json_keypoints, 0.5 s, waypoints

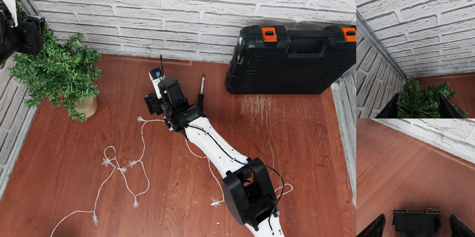R 564 121 42, 65 49 -58, 60 -80 0, 85. L 512 372 396, 91 13 -39, 4 -97 -24, 53. Camera 150 3 757, 41 5 -91, 11 -99 0
{"right": {"points": [486.1, 62.3, 111.7, 532.7, 162.8, 41.8, 595.6, 78.7, 41.7]}, "left": {"points": [402.8, 356.0, 443.3, 513.3, 336.5, 387.3, 510.6, 407.3, 404.8]}}

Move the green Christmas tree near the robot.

{"right": {"points": [464.3, 45.4, 135.2, 508.5, 145.2, 62.4, 572.0, 60.2, 61.8]}, "left": {"points": [403.7, 358.0, 448.6, 514.8, 362.4, 402.0, 514.1, 382.9, 407.1]}}
